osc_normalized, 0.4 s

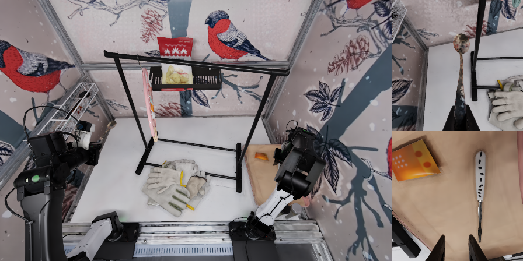R 288 -490 98, 1 7 -100, -45 -89 -6, 29. L 237 323 359, 82 -4 -58, -15 -98 -14, 10. Camera -128 -58 873, 65 0 -76, -1 -100 -1

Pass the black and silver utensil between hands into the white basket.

[0.022, -0.085, -0.042, -0.025, -0.003, 0.034, 0.34, -0.042, 0.604, 0.314, 0.065, -0.070, 0.319, 1.00]
